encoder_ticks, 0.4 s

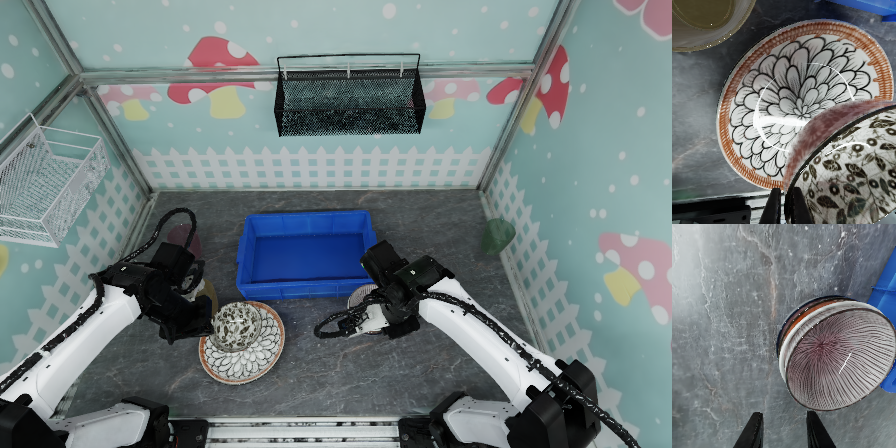R joints 33 72 62 -69 3 -77, 201 -182 154, 18 6 -98, 92 34 19, 29. L joints -15 69 55 -68 15 -25, 190 211 133, 5 -28 -96, 17 -94 28, 4. Camera -127 -69 884, 64 0 -77, -1 -100 0
2425,2870,2756,1261,2084,1171,29,1877,2833,2672,1274,2217,1760,4

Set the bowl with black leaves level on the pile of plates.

2426,2891,2704,1339,2091,1165,28,1882,2844,2605,1357,2229,1762,0
